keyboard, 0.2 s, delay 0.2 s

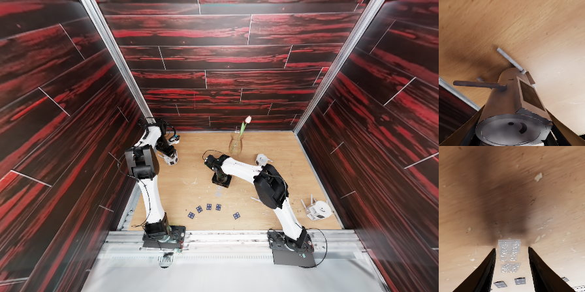R 11 774 322, 2 100 -2, 94 -2 -34, 51. L -343 722 509, -1 100 0, 85 1 -53, 72. Camera 795, 0 78 63, 100 1 0

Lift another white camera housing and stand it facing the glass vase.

L> x41
